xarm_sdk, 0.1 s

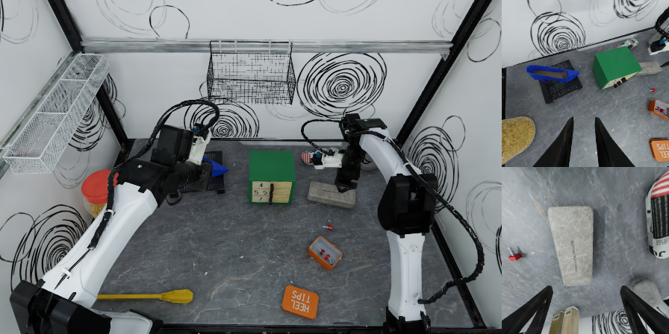R 476 -261 99, 8 -1 -100, 96 -27 8, 92. L 356 177 285, 66 -24 -71, -34 -94 0, 30. Camera -117 58 861, 64 -1 -76, 0 -100 1
right.set_servo_cartesian([475.6, -261.1, 99.2, 175.5, -0.7, 74.5])
right.set_gripper_position(845)
left.set_servo_cartesian([356.3, 176.5, 284.7, 179.8, -44.6, -19.9])
left.set_gripper_position(276)

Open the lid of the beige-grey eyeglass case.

right.set_servo_cartesian([466.5, -258.6, 81.9, 180.3, 0.3, 75.5])
right.set_gripper_position(850)
left.set_servo_cartesian([356.3, 176.5, 284.6, 179.8, -44.5, -19.9])
left.set_gripper_position(275)
